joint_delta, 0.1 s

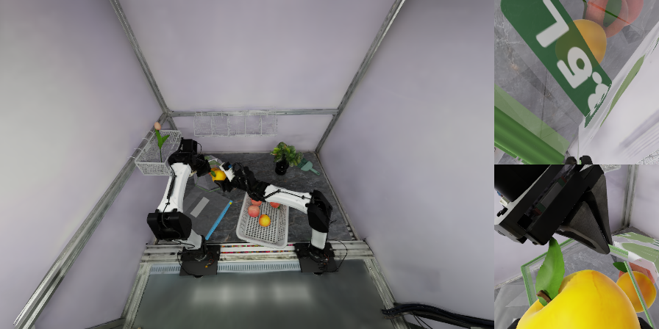R joints 58 109 86 10 -5 5, 308 198 271, 46 86 -23, 86 -49 -10, 71. L joints 1 90 96 -66 14 -109, 378 271 267, 48 -25 -84, 85 34 39, 1. Camera -115 66 884, 64 -2 -77, -2 -100 0

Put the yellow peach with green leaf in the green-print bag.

R511560573510560529481 L500500500500500500499
